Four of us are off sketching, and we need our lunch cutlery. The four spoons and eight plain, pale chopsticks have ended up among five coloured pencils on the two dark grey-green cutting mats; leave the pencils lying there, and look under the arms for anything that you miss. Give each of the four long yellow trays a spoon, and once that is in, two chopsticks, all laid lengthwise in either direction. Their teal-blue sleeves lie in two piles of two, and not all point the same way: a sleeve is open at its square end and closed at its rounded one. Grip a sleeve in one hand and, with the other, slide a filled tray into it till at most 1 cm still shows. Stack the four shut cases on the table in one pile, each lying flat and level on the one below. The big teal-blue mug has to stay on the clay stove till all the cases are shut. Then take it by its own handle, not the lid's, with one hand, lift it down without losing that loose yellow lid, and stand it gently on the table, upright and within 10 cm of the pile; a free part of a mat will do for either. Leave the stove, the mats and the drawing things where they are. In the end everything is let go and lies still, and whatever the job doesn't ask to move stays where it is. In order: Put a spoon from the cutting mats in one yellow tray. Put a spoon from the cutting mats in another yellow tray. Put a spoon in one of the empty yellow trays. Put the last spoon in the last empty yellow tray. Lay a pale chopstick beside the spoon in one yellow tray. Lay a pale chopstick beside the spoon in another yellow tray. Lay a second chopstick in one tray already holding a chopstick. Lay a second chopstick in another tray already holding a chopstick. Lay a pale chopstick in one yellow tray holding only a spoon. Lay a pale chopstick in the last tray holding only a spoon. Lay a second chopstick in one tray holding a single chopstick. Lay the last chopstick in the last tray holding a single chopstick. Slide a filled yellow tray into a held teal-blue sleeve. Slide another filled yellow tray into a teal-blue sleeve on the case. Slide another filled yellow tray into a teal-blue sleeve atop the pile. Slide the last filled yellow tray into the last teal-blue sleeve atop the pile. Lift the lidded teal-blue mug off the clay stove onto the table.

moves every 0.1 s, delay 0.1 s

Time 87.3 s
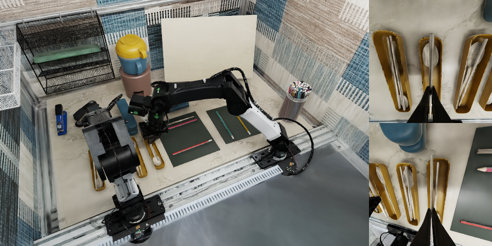C547 R469698405476597497587523543004 L435702388496599510593499537004

R500516492499500497497 L495498499501497502497
R501516492499500497497 L495497499501497502497
R501514492 L495497499501498502497
R501509495 L496497499
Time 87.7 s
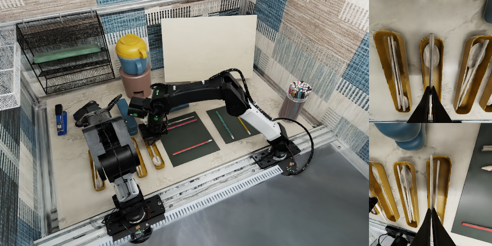C547 R469701404478598497588521543004 L435702388496599511592499538004

R500502497 L497498499
R499499500 L498498500
R499498501
hold
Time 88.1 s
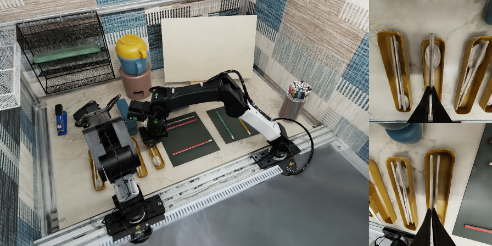C547 R469702403479598497588521543004 L435701388496599511592500539004

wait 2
R500503501 L501507497497499498497
R501507501500500499497 L503514493493498496497
R501511501500500498497 L504518492491498495497
R503514501500500496497 L504520491490498495497
R503513501500500497497 L503514493493499496497
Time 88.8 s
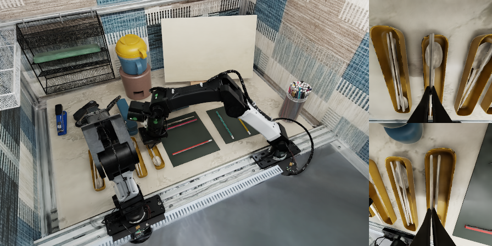C547 R469704403480598496588520543004 L435705386498600506592499540004

R502509501 L503509495495499497497
R501502501500500499514 L502506496497500498514
R501501501500500499509 L502506496497500498509
R501501501500500499506 L502506497497500498506
